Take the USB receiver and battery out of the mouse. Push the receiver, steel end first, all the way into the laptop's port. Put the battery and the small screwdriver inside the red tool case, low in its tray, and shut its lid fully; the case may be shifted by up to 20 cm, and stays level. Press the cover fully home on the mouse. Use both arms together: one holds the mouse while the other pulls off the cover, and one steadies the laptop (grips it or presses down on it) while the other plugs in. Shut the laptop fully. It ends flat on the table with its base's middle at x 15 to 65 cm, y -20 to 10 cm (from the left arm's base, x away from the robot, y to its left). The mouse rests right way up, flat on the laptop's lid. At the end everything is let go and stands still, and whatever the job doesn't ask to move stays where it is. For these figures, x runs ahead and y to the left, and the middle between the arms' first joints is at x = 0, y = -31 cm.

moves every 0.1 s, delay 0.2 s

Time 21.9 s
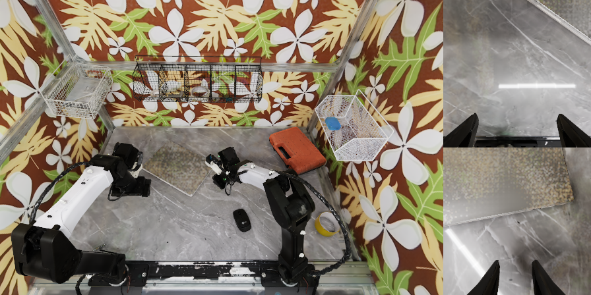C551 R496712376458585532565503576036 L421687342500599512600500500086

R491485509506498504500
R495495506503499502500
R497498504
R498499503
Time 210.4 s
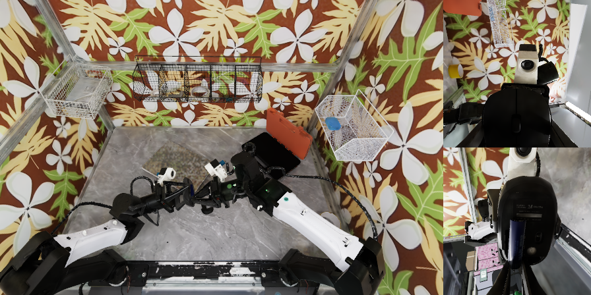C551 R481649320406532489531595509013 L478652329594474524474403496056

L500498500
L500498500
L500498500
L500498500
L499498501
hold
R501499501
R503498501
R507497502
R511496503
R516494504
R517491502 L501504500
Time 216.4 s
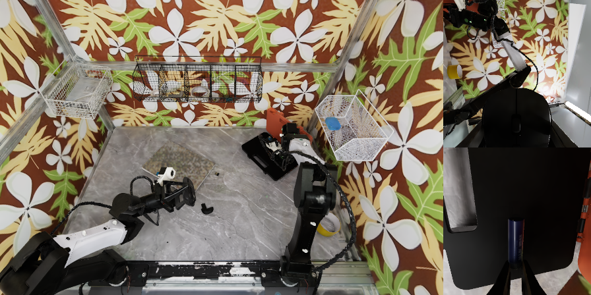C551 R573706396508595529578476558013 L478651329594474524474404495056

R493517512500499499500
R494516511
R493515510
R493511510
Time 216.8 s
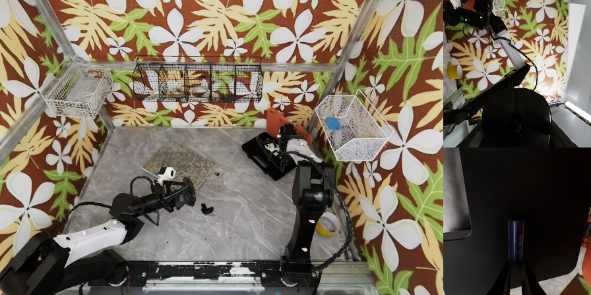C551 R574709396510596528577475559013 L478651329594474524474404495056

R493511509502499500500
R492514507
R492518506500500500500
R492520505
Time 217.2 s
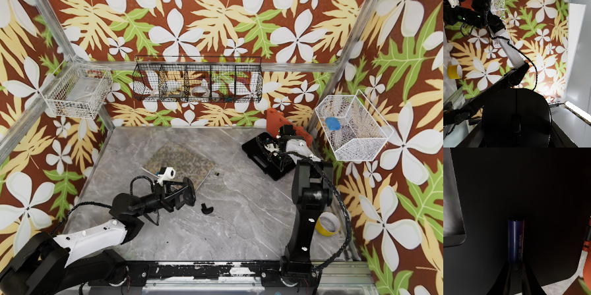C551 R574711398511595529577473558013 L478651329594474524474404495056

R492518504
R492515503
R492512503
R492511503
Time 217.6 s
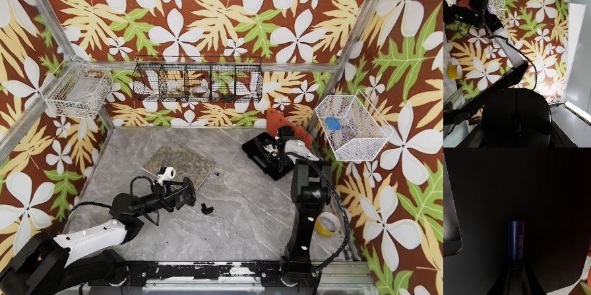C551 R574713398512595528577473558013 L478651329594474524474404495056

R492511503
R492511503
R493510502
R496507501
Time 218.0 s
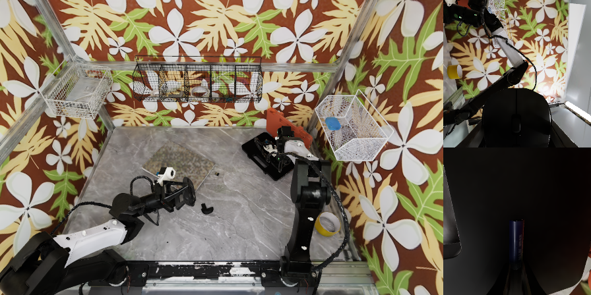C551 R573714399512595528577473558013 L478651329594474524474404495056

R498503501
hold
hold
hold
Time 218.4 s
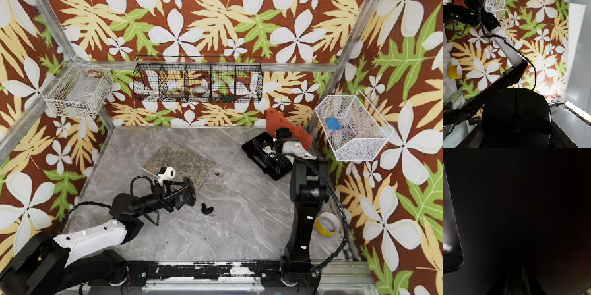C551 R572716399512595528577473558013 L478651329594474524474404495056

hold
hold
R499499500499500501514
R500499500499500500512
R500499500499500500508
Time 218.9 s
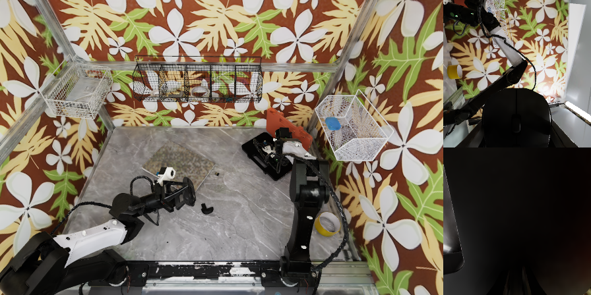C551 R572716399512595528577473558014 L478651329594474524474404495056

hold
hold
R500498501
hold
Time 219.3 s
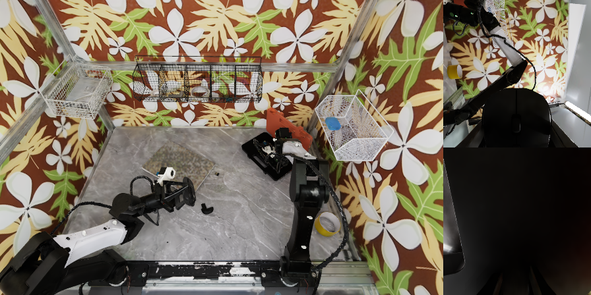C551 R572716399511595528577474558024 L478651329594474524474404495056

hold
hold
hold
hold
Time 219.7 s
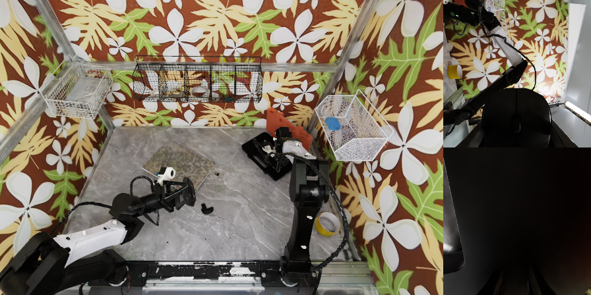C551 R572716399511595528577474558024 L478651329594474524474404495056

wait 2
R499489499502499501500
R498478499503499502500
R493466496505498504500
R489453494508497505500
R482437490513496507500
R475430485515496508500
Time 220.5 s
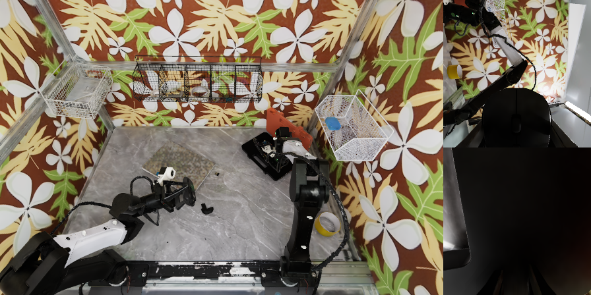C551 R571714398509596527577476559024 L478651329594474524474404495056

R475430484516495511500
R479432487515494512500
R488435494515494512500
R492437498515494510500
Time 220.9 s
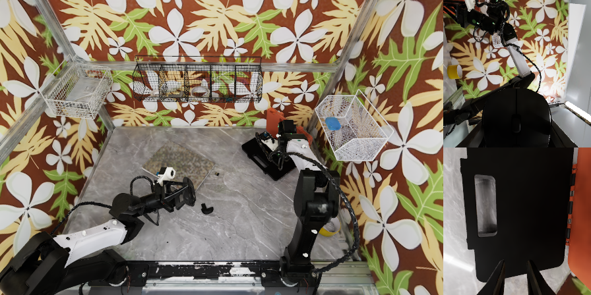C551 R565693396501591542576472558024 L478651329594474524474404495056

R501441506515496504526
R506442512516497498526
R511451518515498490514
R516459521513499484500
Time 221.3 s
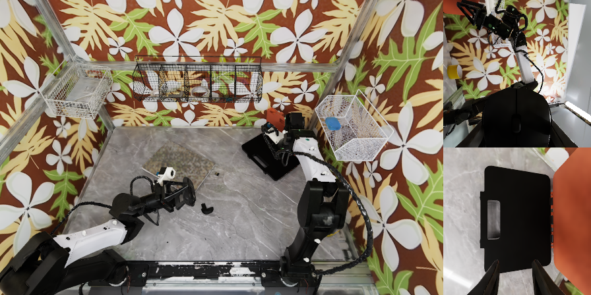C551 R562678397492585552577471557043 L478651329594474524474404495056

R521465524512501478500
R523472527511503476500
R523478529510503474500
R524478530511504473500
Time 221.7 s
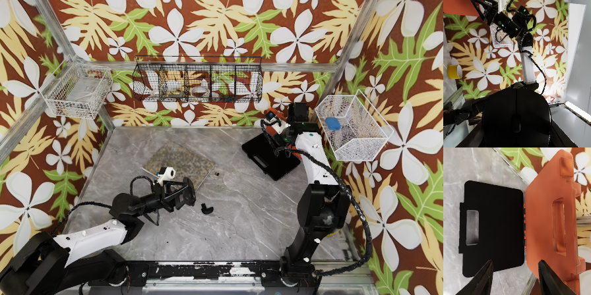C551 R566666403502578563572455553050 L478651329594474524474404495056

R520479523510503480500
R514480515509502487500
R510483509507501492500
R507485507506501495500
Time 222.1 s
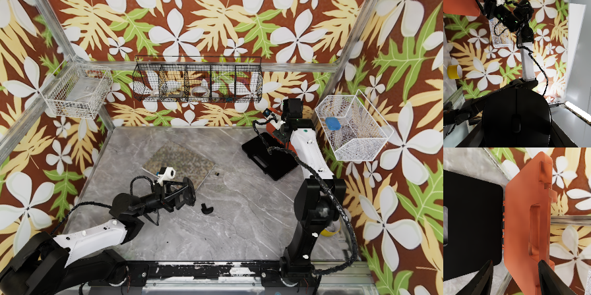C551 R570664410518573566562439550050 L478651329594474524474404495056

R505486507506500496500
R504487507506500497500
R503489506505500498500
R502492503503500499500
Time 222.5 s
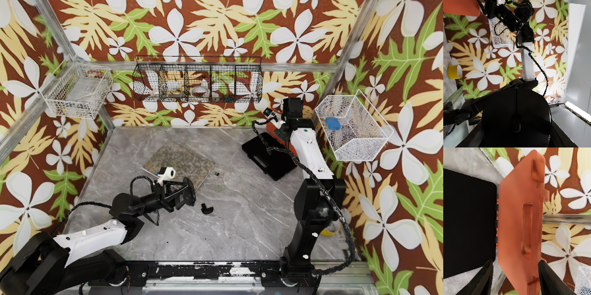C551 R571662411521571567559436548050 L478651329594474524474404495056

R501494501
R501496500
R501498499
hold
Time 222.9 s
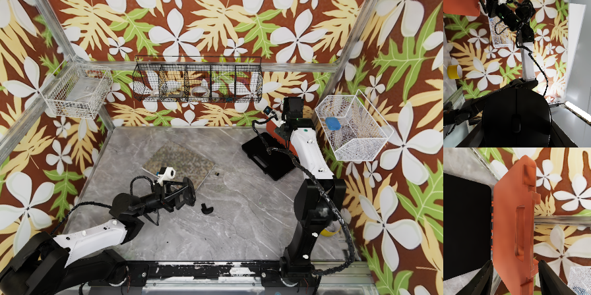C551 R572660412522568570558433547050 L478651329594474524474404495056

hold
R506502506
R511505513
R514509520
R517517522498501501500
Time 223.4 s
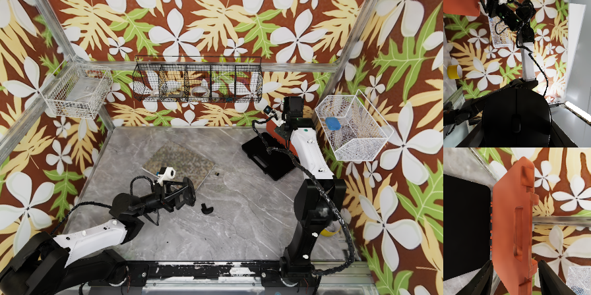C551 R572659413523567570558433546050 L478651329594474524474404495056

R511519516
R506519513497500502500
R504515511498499502500
R504514512
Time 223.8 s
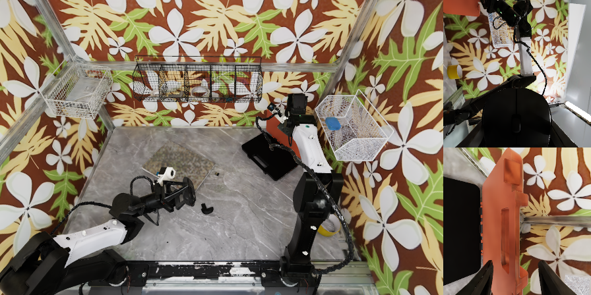C551 R577661418524567570559432545050 L478651329594474524474404495056

R504513510
R503515509498499502500
R502514508498499502500
R503514509498499503500
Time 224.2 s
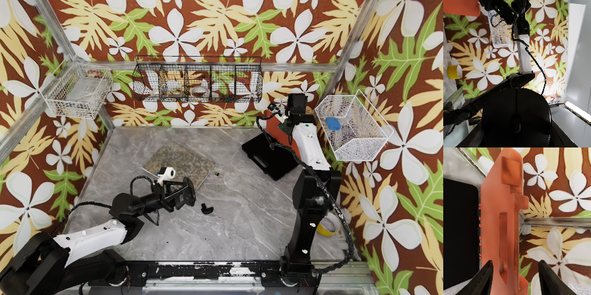C551 R578663421524568570559433545050 L478651329594474524474404495056

R503515509498499503500
R504516509497499503500
R502515507497500502500
R501513504497500502500
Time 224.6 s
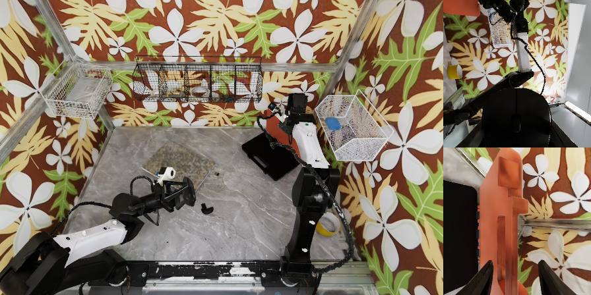C551 R579664423523568570559433545050 L478651329594474524474404495056

R501512501497500502500
R501512500497499502500
R500512500497499502500
R500512500497500502500
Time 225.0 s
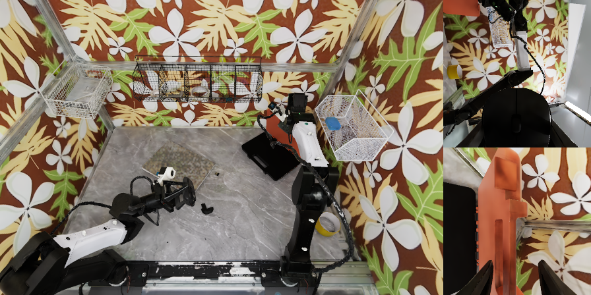C551 R579665425523568570560434545050 L478651329594474524474404495056

R501511500497500501500
R501509499
R500505498
R500501498
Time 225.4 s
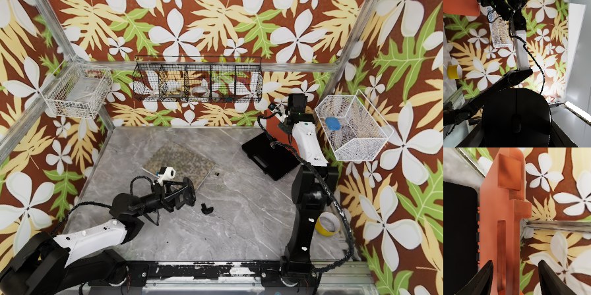C551 R579667425522569569560435546050 L478651329594474524474404495056

hold
hold
hold
hold
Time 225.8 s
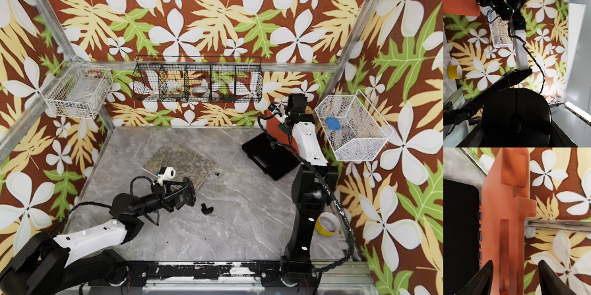C551 R579668425522570568560435547050 L478651329594474524474404495056

hold
R493501495502500498494
R485504490504500496494
R479506484506500493488
R473496484510500492488
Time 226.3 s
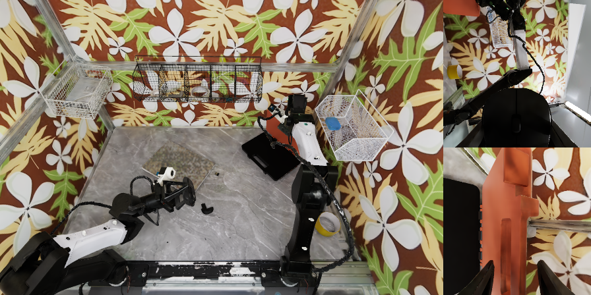C551 R579671424522571567560436548046 L478651330594474524474404495056

R470491485513500490488
R472490487516501489490
R476494488517502488493
R479495489518503488500
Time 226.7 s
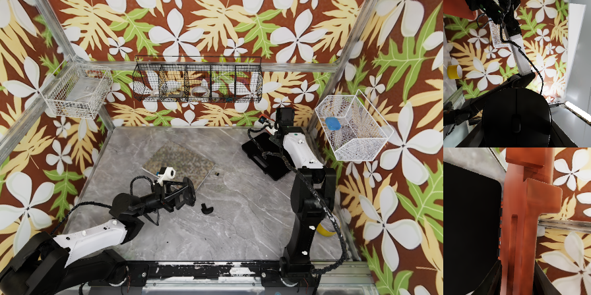C551 R570679416525570568554432550029 L478651329594474524474404495056

R482493492520503487500
R484493493522503486500
R485495494522503485500
R486495494522503485500
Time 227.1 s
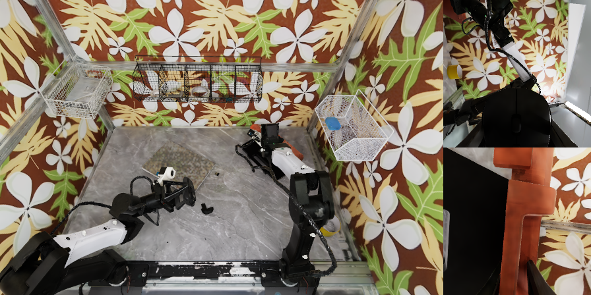C551 R561688410530562572546424546025 L478651329594474524474404495056

R488496496521503487500
R488500497520503489500
R491507499516504494500
R492515498511504498500
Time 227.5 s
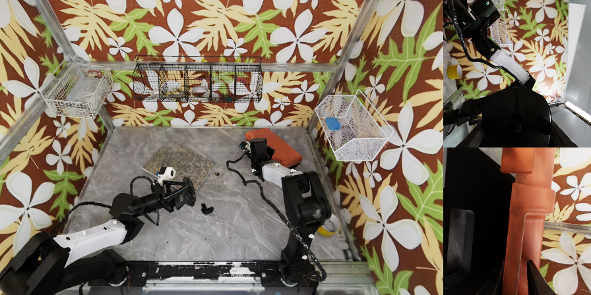C551 R555695405536550579534414538025 L478651329594474524474404495056

R494515498506503503500
R495512497503503508500
R495507496499503513500
R495507493495503516500
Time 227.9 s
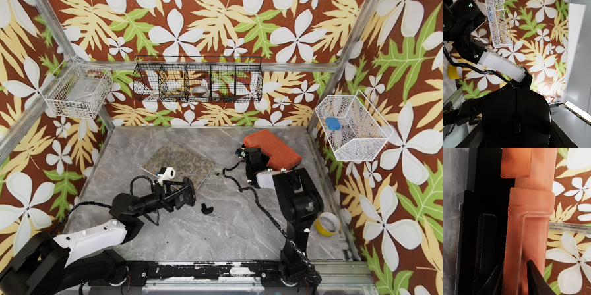C551 R552703404538546580533412535025 L478651330594474524474404495056

R494502490491502518500
R495493490490502520500
R496476485491502520500
R494467477491501520500
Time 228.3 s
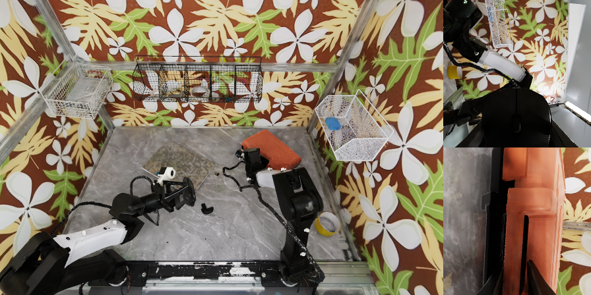C551 R550709401532558575545421541025 L478651330594474524474404495056

R495469481495501514500
R498476489498502509500
R501485497500502504500
R502493498
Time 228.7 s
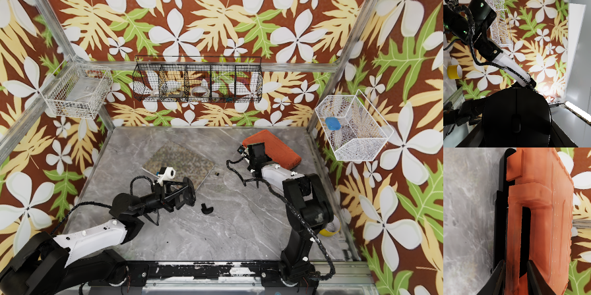C551 R548703396522569569558434548025 L478651330594474524474404495056

R502494498
R501493499
R501492500
R500491501
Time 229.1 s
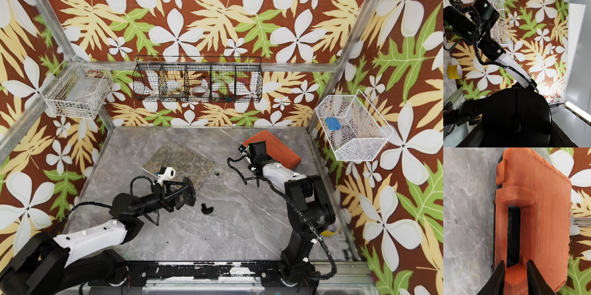C551 R549702395521571567559436549025 L478651330594474524474404495056

R500492501
R500495501
hold
hold
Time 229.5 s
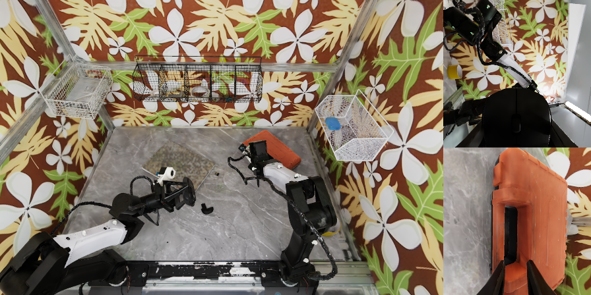C551 R549700395521570568560436548025 L478651330594474524474404495056

hold
R489497492500501500512 L495500503501499500490
R478494483500501500512 L491500507501498501490
R469491474500501499507 L487500509501497501490
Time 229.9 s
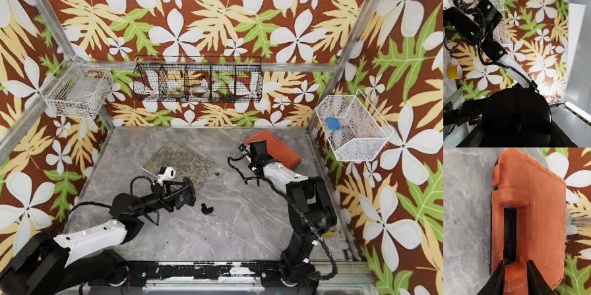C551 R549700395521570568560436547027 L478651330593474524474404495056

R474493477 L490500505
R477500475496503500500 L490499504501500501490
R477508472492505500500 L488498504501500500490
R476509470491505501500 L486498505501500500490
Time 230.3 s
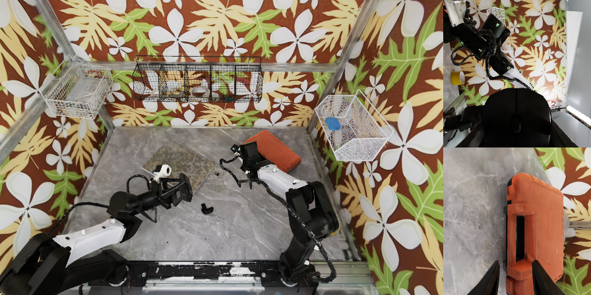C551 R539695391519569570561436547036 L474651333592474528475403493056

R469508469489505503500 L485498505501500500490
R470512468486507504500 L484499505501500501490
R476513472486508503500 L487500504
R475520470483509503500 L486500503500500501490
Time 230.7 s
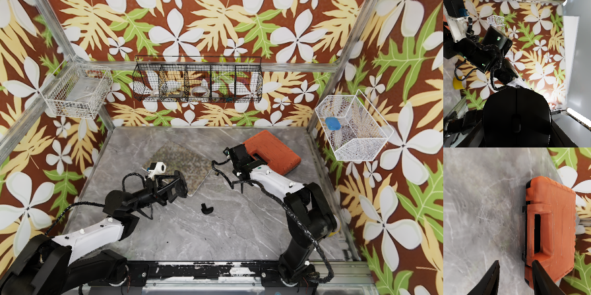C551 R529694383517574565564441549036 L470651336591474531475403491056

R475527466480509502500 L485500503500500501490
R477527467480507502500 L486500503500500501490
R474526464480507503500 L485500503500500502490
R473525463479507504500 L485501502500500502490
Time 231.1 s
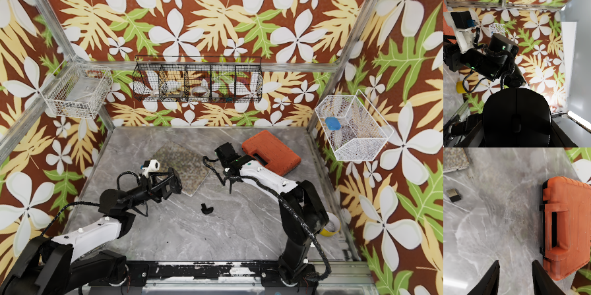C551 R520694378516581556571451550036 L464651340590474535477403490056

R474524466481506503500 L486501502500500502490
R472524464480506503500 L485500502501499502490
R472525462479507503500 L484500502501499502490
R474523465480506502500 L486500502
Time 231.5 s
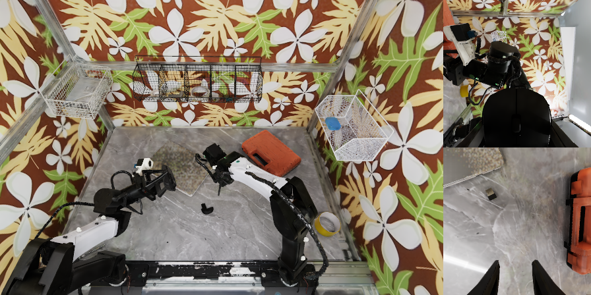C551 R510696371513589544577463552036 L459651342589476538478403489056

R473523463480506502500 L492500499
R473523461479506502500 L498500497
R475522464480506502500 L500500496
R473522462480506502500 L500500497
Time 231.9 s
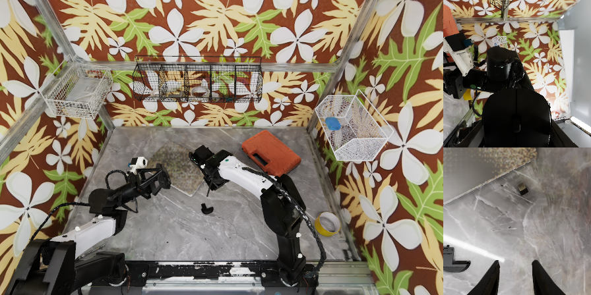C551 R500698363508595531582476552036 L455651343588476540480403487056

R474523462480506502500
R475522464481505501500
R479524467482504500500
R485525471484503499500
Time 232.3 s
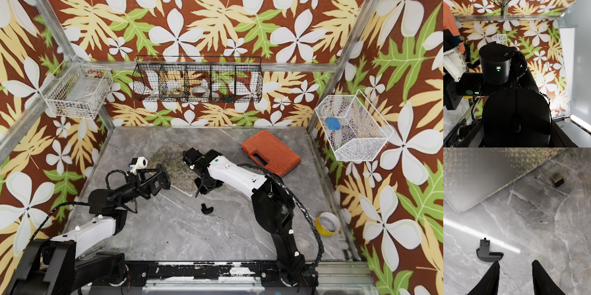C551 R490700356503598517586489549036 L455651343589476539480403487056

R489526474486503498500
R493524478488502498500
R496523482490501497500
R499523486492500497500
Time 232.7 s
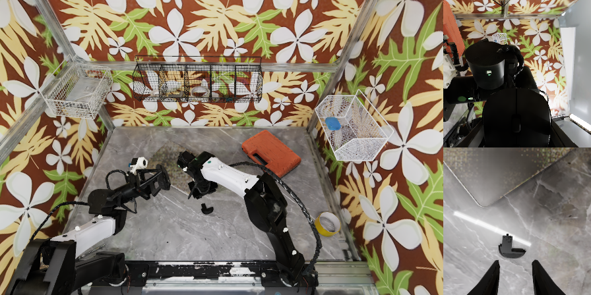C551 R484704351499600507589497546036 L455651342589477538480403488056

R501525488494499496500
R501526489494498496500
R503529489494498495500
R503531488494498495500
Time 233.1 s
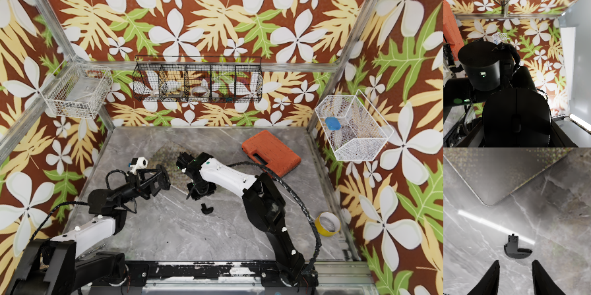C551 R483705350498600505589500545036 L455651342589477538480403488056

R504529488494498494500
R504526488495498495500
R504523489495498495500
R504521488495498495500
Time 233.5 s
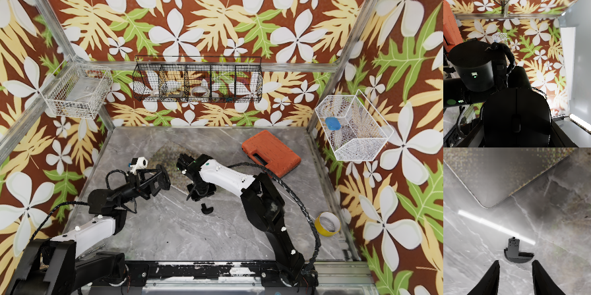C551 R482708350498600504589500545036 L455651342589477538480403488056

R504519488495498495500
R504519488495498495500
R504518490495498495500
R504513493496499496500
